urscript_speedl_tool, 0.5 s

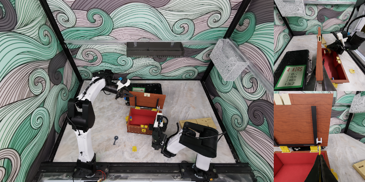R 130 730 420, 14 1 99, 99 0 -14, 3. L -36 623 508, 93 33 -13, -14 1 -99, 12. Camera 871, 0 76 65, 100 0 0

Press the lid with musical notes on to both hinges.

speedl(in_tool([0.000, 0.000, 0.000, 0.00, 0.00, 0.00]), a=5) # right
rq_move(255) # right
speedl(in_tool([0.000, 0.003, 0.005, -0.01, 0.00, 0.01]), a=5) # left
rq_move(255) # left
